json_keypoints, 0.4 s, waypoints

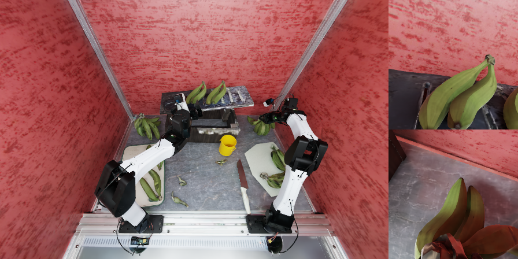R 579 -408 160, 66 28 -70, 38 -92 -1, 27. L 476 86 358, 100 -8 4, -9 -95 30, 90. Camera -51 59 797, 63 -1 -77, 0 -100 1
{"right": {"points": [500.4, -441.1, 244.5, 570.4, -386.3, 160.5, 588.3, -429.8, 160.2]}, "left": {"points": [357.0, 95.2, 353.6, 471.7, 33.4, 374.3, 481.3, 137.8, 341.2]}}

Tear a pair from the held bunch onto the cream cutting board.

{"right": {"points": [501.3, -439.1, 243.6, 572.9, -388.2, 159.6, 587.6, -423.8, 159.4]}, "left": {"points": [356.9, 95.3, 353.5, 471.7, 33.2, 374.2, 481.3, 138.0, 341.1]}}
